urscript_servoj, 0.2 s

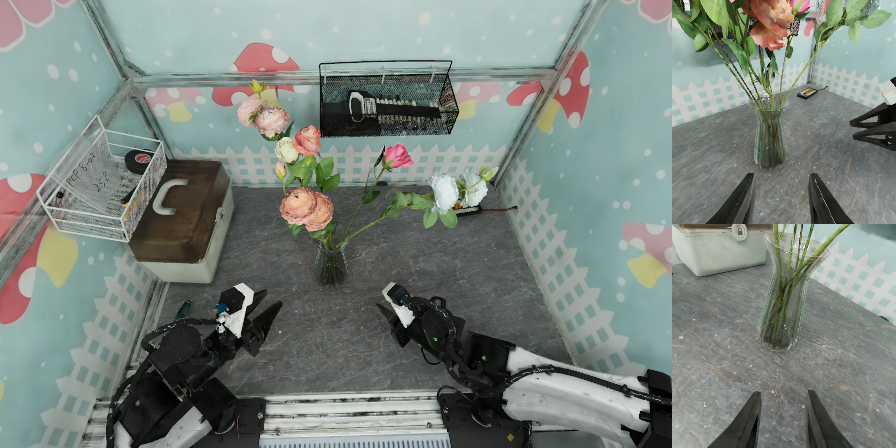R joints 62 45 21 0 22 -2, 200 -80 172, 74 55 -37, 64 -75 17, 32. L joints -40 9 30 -28 -1 0, 160 172 276, 76 -63 -12, -64 -77 1, 35. Camera -126 52 889, 61 -2 -79, -2 -100 1
servoj([1.0768, 0.7898, 0.3744, 0.0081, 0.3815, -0.0315]) # right
rq_move(168) # right
servoj([-0.6947, 0.1531, 0.5201, -0.4870, -0.0100, 0.0046]) # left
rq_move(159) # left

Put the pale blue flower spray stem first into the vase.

servoj([1.0792, 0.7698, 0.3706, 0.0468, 0.3463, -0.0208]) # right
rq_move(164) # right
rq_move(157) # left
